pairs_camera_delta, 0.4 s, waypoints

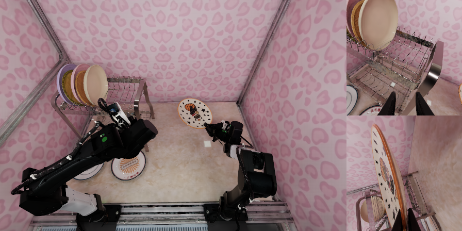R 189 58 897, -65 -41 64, 2 84 55, 6. L -194 9 628, -32 -54 78, 90 -42 9, 30. Camera 890, -1 -64 -77

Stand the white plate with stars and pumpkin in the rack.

R: position x=-49 y=-19 z=-69 rotation rx=+13.5 ry=-8.5 rz=-4.7 grip=-6 | L: position x=+61 y=+27 z=+6 rotation rx=+5.2 ry=+17.6 rz=-5.5 grip=+1
